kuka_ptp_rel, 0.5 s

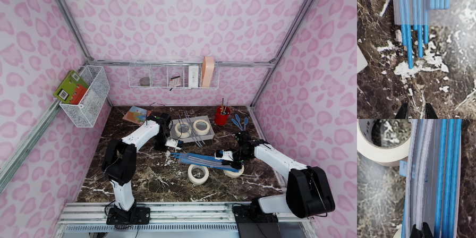R joints 9 81 46 -47 -27 -74, 234 -189 78, 5 47 -88, 100 -9 1, 2. L joints -24 107 84 -65 8 77, 313 139 99, -3 -14 -99, -98 19 0, 18. Camera -104 70 871, 64 -1 -77, -1 -100 0

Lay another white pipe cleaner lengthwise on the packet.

R: PTP_REL {A1 -0.08, A2 -0.13, A3 -0.22, A4 0.19, A5 -0.05, A6 -0.33}
R: GRIP(0.0)
L: GRIP(17.9)
